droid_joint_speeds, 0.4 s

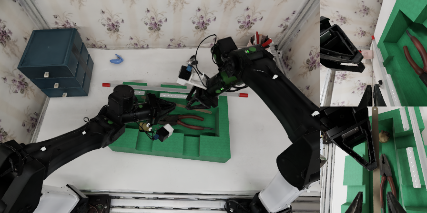R joints 18 107 99 -73 -41 -55, 314 -73 195, -11 66 -74, 96 -12 -25, 34. L joints -33 90 46 24 36 93, 309 -15 178, 32 -90 -28, -24 21 -95, 1. Camera 5 -5 748, 47 5 -88, 2 -100 -4

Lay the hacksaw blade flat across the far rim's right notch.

[0.03, 0.00, -0.09, 0.12, 0.00, 0.03, 0.61, 0.00, 0.00, 0.00, 0.00, 0.00, 0.00, 1.00]
